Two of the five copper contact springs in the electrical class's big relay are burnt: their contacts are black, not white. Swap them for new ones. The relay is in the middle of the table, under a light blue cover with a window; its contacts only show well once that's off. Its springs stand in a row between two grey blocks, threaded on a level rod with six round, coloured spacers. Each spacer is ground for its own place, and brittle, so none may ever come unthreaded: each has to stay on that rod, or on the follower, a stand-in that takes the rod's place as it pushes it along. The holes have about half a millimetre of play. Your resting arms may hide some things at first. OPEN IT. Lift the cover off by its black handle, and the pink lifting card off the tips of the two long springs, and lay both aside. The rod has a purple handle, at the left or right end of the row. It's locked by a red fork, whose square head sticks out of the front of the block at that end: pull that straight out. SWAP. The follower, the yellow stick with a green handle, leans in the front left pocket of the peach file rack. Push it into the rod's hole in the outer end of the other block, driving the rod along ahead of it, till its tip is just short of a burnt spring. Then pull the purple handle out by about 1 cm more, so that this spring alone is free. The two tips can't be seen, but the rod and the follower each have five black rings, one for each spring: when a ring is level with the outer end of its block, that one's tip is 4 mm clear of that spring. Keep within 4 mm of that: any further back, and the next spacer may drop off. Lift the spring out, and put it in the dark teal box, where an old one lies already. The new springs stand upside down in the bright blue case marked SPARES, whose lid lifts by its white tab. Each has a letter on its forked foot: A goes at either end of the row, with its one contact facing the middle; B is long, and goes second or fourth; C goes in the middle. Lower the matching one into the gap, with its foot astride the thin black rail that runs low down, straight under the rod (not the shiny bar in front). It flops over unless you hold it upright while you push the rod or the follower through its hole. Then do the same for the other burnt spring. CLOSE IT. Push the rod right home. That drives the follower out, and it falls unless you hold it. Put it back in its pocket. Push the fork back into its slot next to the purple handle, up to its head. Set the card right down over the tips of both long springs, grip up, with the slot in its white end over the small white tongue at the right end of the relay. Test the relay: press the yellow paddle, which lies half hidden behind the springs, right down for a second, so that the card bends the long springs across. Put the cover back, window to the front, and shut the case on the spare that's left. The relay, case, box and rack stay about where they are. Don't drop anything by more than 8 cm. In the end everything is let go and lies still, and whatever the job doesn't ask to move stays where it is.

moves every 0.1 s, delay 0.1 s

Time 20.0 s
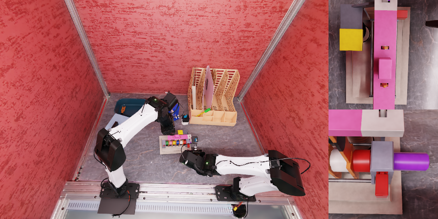C551 R539698331496568573600499506034 L510669345536593503509500400042

L503514497498502503500
L503514497498502503500
L503515497498502503500
L503517496497502504500
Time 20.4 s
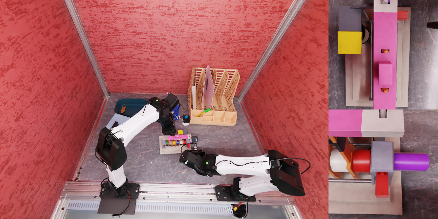C551 R539698331496568573600499506034 L511671346536593503508500400042

L502517496497502504500
L501514496498502503500
L500511495498501503500
L499509495498501503500
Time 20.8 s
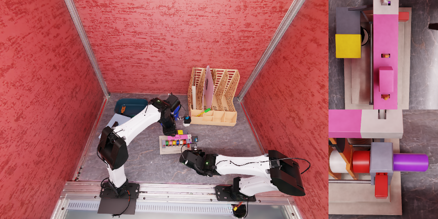C551 R539698331497568573600498506034 L512673346535594503508500400042

L499508495498501503500
L499508495498501503500
L499508495498501503500
L498507496498501502500
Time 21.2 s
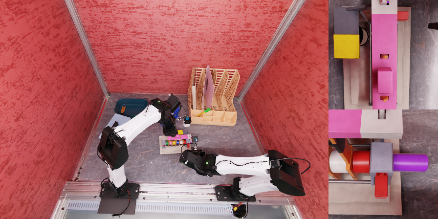C551 R539698331497568573600498506034 L512674345534594502507500400042

L498504497
L498501498
hold
hold
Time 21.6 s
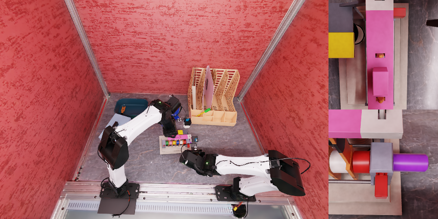C551 R539698331497568573600498506034 L512675345533594501507499400042

R501508506500499499500 L507503503500498500500
R501514510 L514507505500497499500
R501515510499498499500 L516507506501496499500
R501516508499497499500 L516507507502496498495
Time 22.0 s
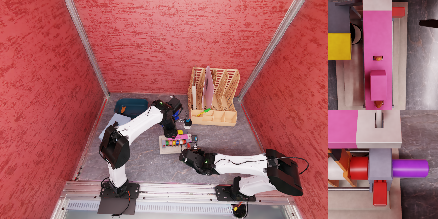C551 R539699334498567574600498504034 L513677344532595500507497400042

R499515506498496499500 L514505507502496497495
R498515505498496500500 L512506506502497498500
R498514502497496500500 L509508505501497499500
R498512501498496500494 L507509503501498499495
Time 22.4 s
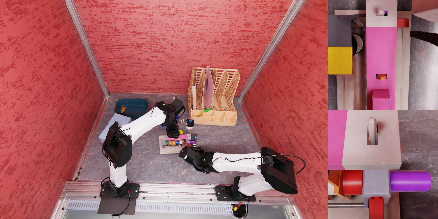C551 R539702337498566575600498504034 L516680345532595501508498400037

R497510502498497500494 L506508503501498499495
R497511503498497500500 L506508502
R497510503497497500500 L506507502501499499500
R496508502497497501500 L506507502
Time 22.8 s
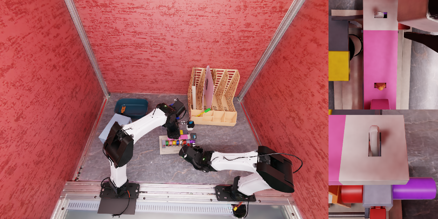C551 R539703339498566575600498504029 L517682345532595501508498400033

R496507500497497501500 L505504503
R495506498498497501500 L504502503
R495505498498496501500 L504501503
R496504497498497501500 L503500502
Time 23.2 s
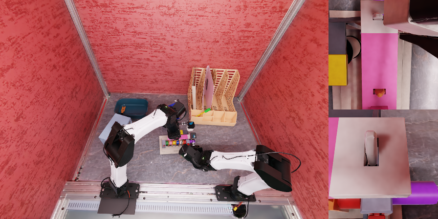C551 R539704340499566575600498504029 L517684345532595501508498400033

R497504497498497501500 L503500502
R497505497498497501500 L503500502
R498504497498497501500 L503500502
R499504497 L502501501
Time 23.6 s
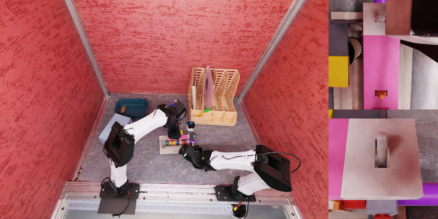C551 R537704340496567574600500506029 L518683345533595502509499400033

R502504497
R502503498
hold
hold
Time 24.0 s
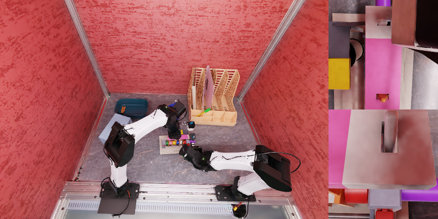C551 R538705339495568573600499507029 L518684346533594502509499400033

hold
hold
R501499501500501500479 L500500500499500500476
R501499501500501500479 L500500500499500500476
R500499501500500500491 L500500500500500500488
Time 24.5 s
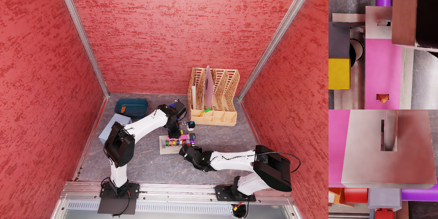C551 R538705339495568573600499507014 L518684346533594502509499400017

R501498501 L499499500500500500495
L500499500500500500495
L499499500500500500495
L499499500500500500504
hold
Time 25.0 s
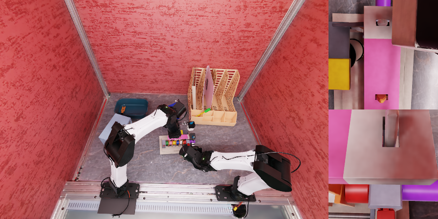C551 R538705339495568573600500507011 L518684346533594502509499400014

R504496494501502499500 L498490498499500501490
R506493487502503499500 L496481497
R508494483502503498500 L497466495500500500504
R509494481503503498500 L496456492502499498500
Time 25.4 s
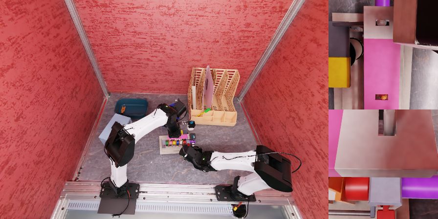C551 R538705338495569572600499508011 L518682345532595501509498400014

R509495489504504499500 L496464493502499498500
R508495491504503499500 L492475479
R507495490504502499500 L487481467
R506495488504501498500 L484483456502500498500
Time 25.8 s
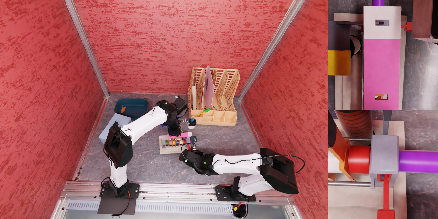C551 R539704333496569572600498508011 L516675341531595500510497401014

R507488487502498499500 L483486455503500497500
R510483487500496500500 L484489458504501495500
R512480487498495500500 L486491460504501494490
R516481500499492500500 L485500467504501494490
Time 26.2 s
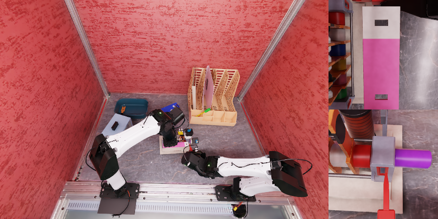C551 R540698330492567574599500510011 L510675327530595500508497400014

R520486512499489499500 L484508473504500495504
R524489522500487498500 L483515475504501495500
R512493516500487498500 L490508484504500495490
R502502518500485498500 L492511491504501494490
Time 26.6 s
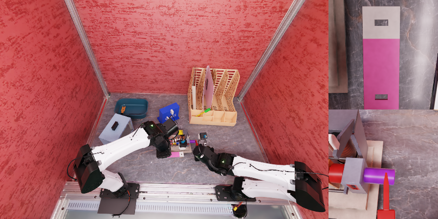C551 R549692335489566574599502513011 L503680316531595499506497400014

R498512523499484498500 L492517497504501494504
R504517532499485498500 L487528495504502495500
R497512524500486499500 L492518497503502494490
R490509524502485501500 L496517504504502493490
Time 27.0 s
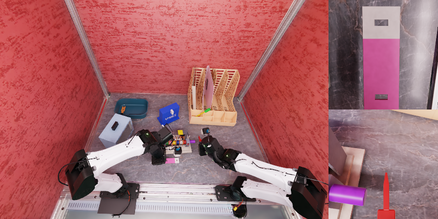C551 R556696343487569571598498519011 L497689311530595498505497400014

R488510527503485503500 L499520510504501492504
R494514535502487503500 L496530510503502493500
R493510527502489503500 L498521508503502494490
R488505529505488504500 L504518507504503493490
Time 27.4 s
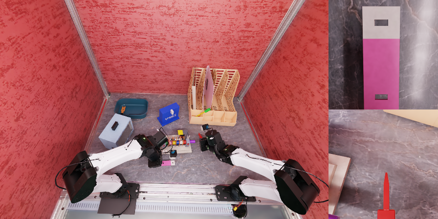C551 R559702351484571568597497526011 L493699312530595498507496400014

R486500536507489506500 L508519507504503494504
R488502542507490506500 L506526505502502496500
R488496538507492505500 L505520505502501496490
R484496527508492506500 L506513506503501495490
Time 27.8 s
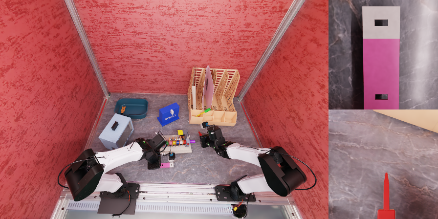C551 R562708361481572567595498530011 L491709312530595497505495400014

R484500517507493505500 L506507506503501495504
R487508510504494504500 L506506505502501496500
R490512506502495503500 L504506503501501497490
R493511504502496503500 L503505502501501497490
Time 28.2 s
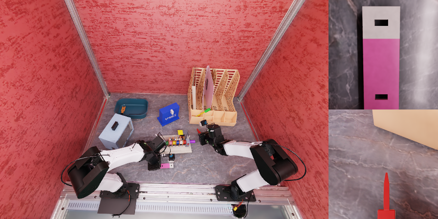C551 R560709364477569568594498534011 L492712312531595498506496400014

R493508502502497503500 L503503502501501497504
R493507501502497503500 L503501502502501497500
R492507501501497503500 L503499503502501497490
R492509500501497502500 L502499503502501498490
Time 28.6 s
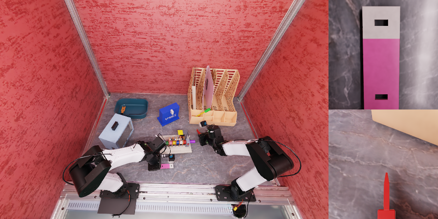C551 R560712364476569569594498534011 L492713313532595498505497400014

R493511499500497502500 L501498503502501498504
R493510499500497502500 L501499503
R493507499500497502500 L500499503502500499490
R493504500501497502500 L500499502
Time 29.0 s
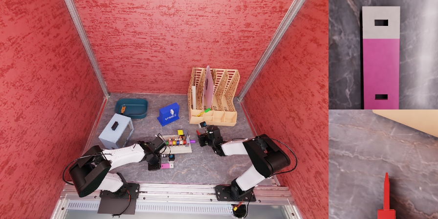C551 R560715364476570568594498534011 L492713313532595499505497400014

R493502500501498502500 L500499502502500499504
R493503500501498502500 L500499502
R494504499500498502500 L501498502502500499490
R494504499500498502500 L501498502
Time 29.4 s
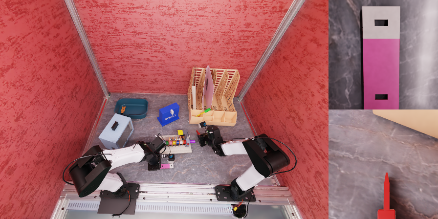C551 R560715365476569568594498535011 L492714313532595499505497400014

R495503499 L501497502501500499504
R495501499 L500498501
R497500499 L500499501500501500490
R498500499
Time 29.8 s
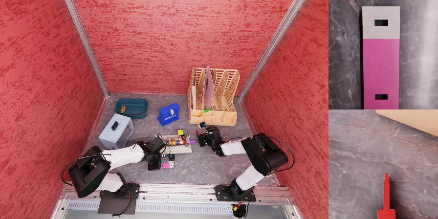C551 R560715365475569568593499535011 L492713313533594500505498400014

L500500500500500500504
hold
L500500500500500500490
R500500500500500500521 L500500500500500500523
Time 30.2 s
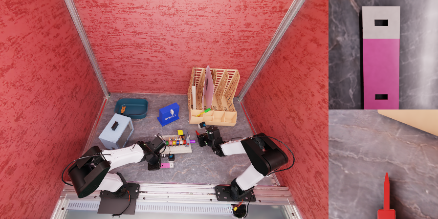C551 R559715364474569568593500536011 L492713313533594500505499400014

R500500500500500500521 L500500500500500500524
R500500500500500500513 L500500500500500500518
hold
hold
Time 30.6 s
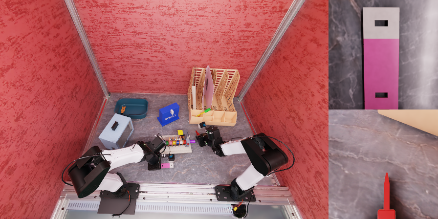C551 R559715364474569568593500536031 L492713313533594500505499400036

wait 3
R504491493499501500500 L497486499
R508482487498502500500 L493472499
R509470487501507502500 L491469500
R507462492504512505500 L491472500
R506469499505518508500 L492487496498501502500
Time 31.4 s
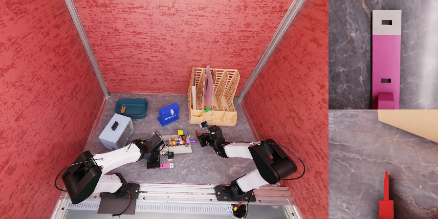C551 R559706362473565571594502534031 L491705315535594504506502400036

R508478504505523510500 L493496493496501503500
R510481509505526512500 L497497495497501502500
R509477513508527513500 L500496498
R508472517510528514506 L502495500
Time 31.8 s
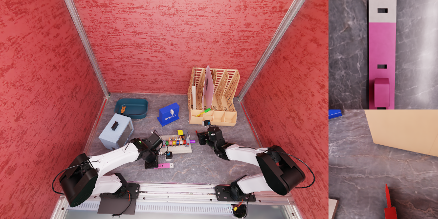C551 R559702362480561576598509519031 L488705313532595501506499400036

R507469520511529515506 L503495501
R507468521511529515505 L503496501
R508469521511529515500 L502499500
R509473517510529514500
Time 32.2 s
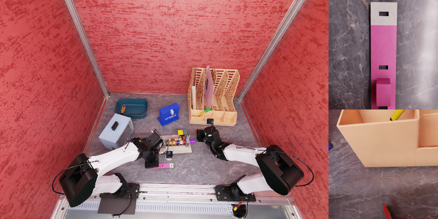C551 R559697366491554584598520497038 L489704314533595501505499400036

R511476514508529512500
R511476513508529512500
R512475513509530512500
R513476511509530512505
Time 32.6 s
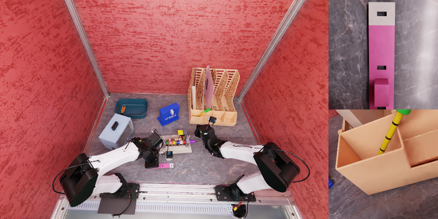C551 R559691369504547588591534478038 L489704313532595500505498400036

R513477510509530511505
R511475511509528512500
R509476510509525511500
R509481507507520508500
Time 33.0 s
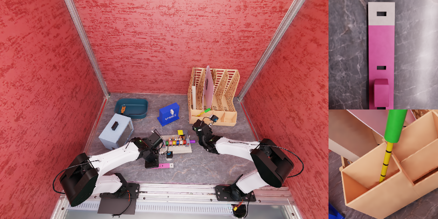C551 R559685373519542589579548461043 L489704313532595500505498400036

R512490506504515504500
R514498507501511501500
R514501508500508499500
R513500509501507499500
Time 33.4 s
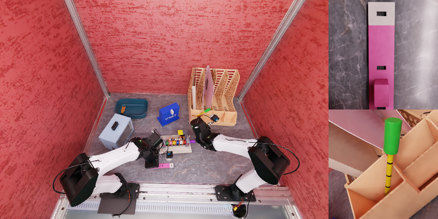C551 R559684375525540588571554455043 L489704313532595500505498400036

R512498510501506499500
R510496510502506500500
R508495511502505500500
R506493510502504500500
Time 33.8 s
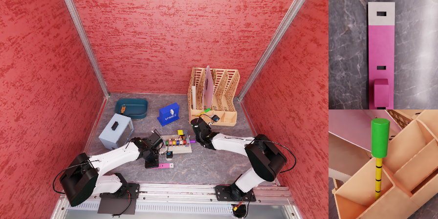C551 R561686376528541586570553452043 L489704313532595500505498400036

R505492508502504500500
R504491506502503500500
R504492505502503500500
R504493505502503500500
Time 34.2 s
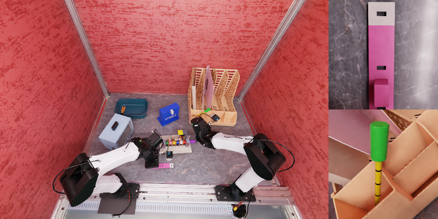C551 R562686378529541586569553451043 L489704313532595500505498400036

R504493505502503500500
R504494504502503500500
R503496502
R503498500
R503499500
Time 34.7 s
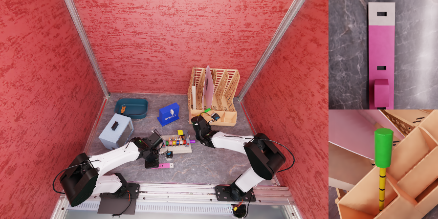C551 R562685379530540587568554451043 L489704313532595500505498400036

R502499500
hold
hold
hold
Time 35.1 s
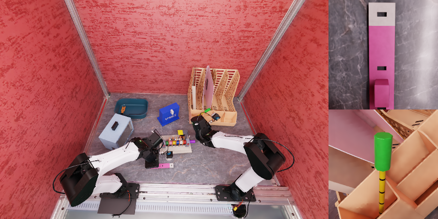C551 R563684379531539586568554451043 L489704313532595500505498400036

hold
R504500507499498499500 L499494501497495500500
R508498515498496499500 L499488503494489500500
R514495523499497500500 L500477508491483500500
R513492528500496501500 L500471510488479500500
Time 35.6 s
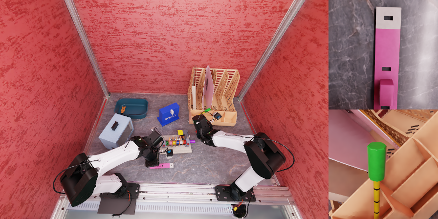C551 R567684381534540585567553449043 L490701315533594501510497401036

R509493529500495501500 L500467511487477500500
R506496528500494501500 L499466509486476500500
R502500526500493501500 L498466507485475500500
R500503524500493500500 L498467507484475500500
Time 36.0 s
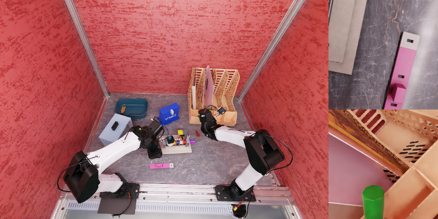C551 R574683389535540584566554447043 L493689323537593502531490405036

R499505522501495501500 L498467507484474500500
R500504521501496501500 L498467507484474500500
R497501515502496501500 L498466507484474499500
R495498510502496501500 L498466508484474499500
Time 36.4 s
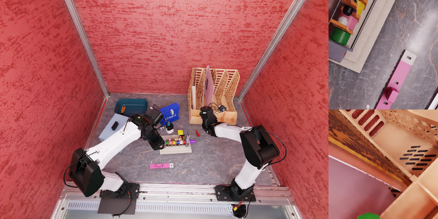C551 R577685395536541584566553446043 L494676329539592502552479417036

R493497505502495501500 L498467507485475500500
R492497504501495501500 L498471505485477500500
R492497504501495501500 L497480501487481501500
R493497504501496501500 L497486500489484501500
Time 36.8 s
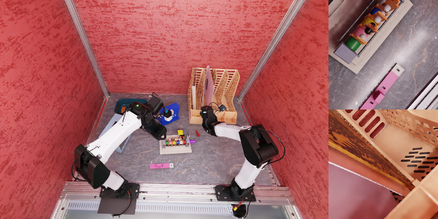C551 R577685396535541584566553447043 L496663335542591503568471433036

R494497503501497501500 L497490500490487501500
R496498502 L498490502492489500500
R497499501 L498491503494490500500
L499493501494491500500
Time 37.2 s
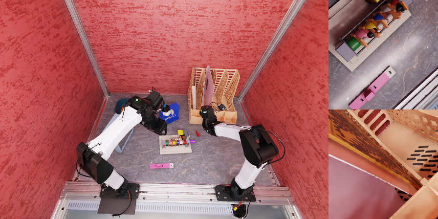C551 R575685397532540586567554449043 L496658337542590503575466444036

L499495501495493501500
L499496501495493501500
L498498500496495501500
L500501499497495501500
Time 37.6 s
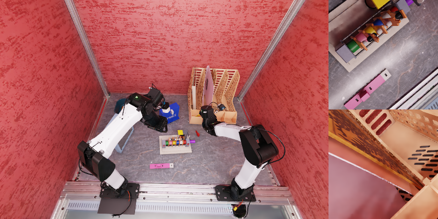C551 R575685397532540586567555450043 L497655339543590504578465449036

L503504498498496500500
L503505498498497500500
L502504498
L501505498
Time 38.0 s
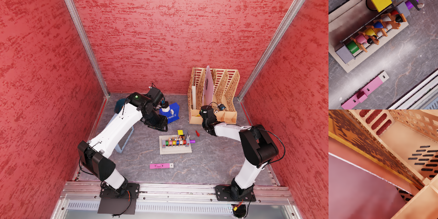C551 R575685397532540586567555450043 L497655339544590505580464452036

L500505497
L500505497
L500505497
L500505497
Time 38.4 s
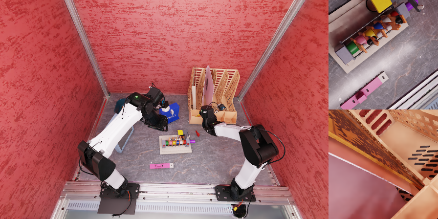C551 R575685397532540586567555450043 L497655340544590505580463452036

L500504497
L500502498
hold
hold
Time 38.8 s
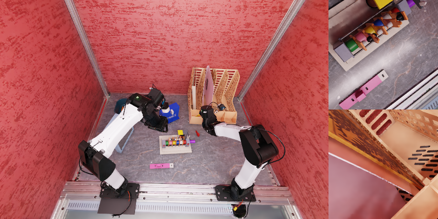C551 R575685397532540586567555450043 L498656339543590503580463453036

hold
R501500500500500500466
R501500500500500500466
R500500500500500500483
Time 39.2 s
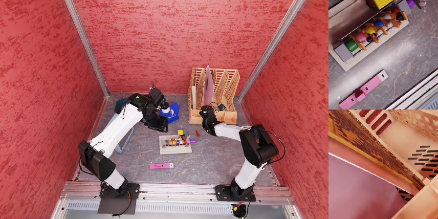C551 R575684397532540586567555450023 L498656339543590503580463453036

R501503498499500499492
R501503499499500499492
R501502499499500499492
R501502499
R501502499
R501502499
R501502499
R505493496
R509483494497500499490
R511470493497500499490
R513458493
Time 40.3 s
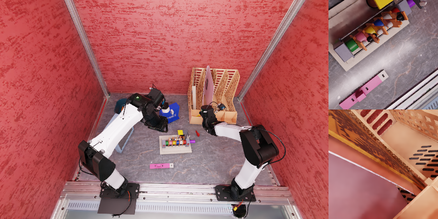C551 R575684397532541586567554449018 L498656339543590504581463453036

R511443496
R505433497
R499424498504499500490
R498420497505499499490
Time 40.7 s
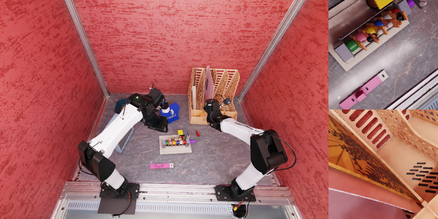C551 R579670397534542584567552447019 L498656339543590504581464453036

R492435489507497492490
R486450480508495485490
R480465474509493480490
R478470475510492478490
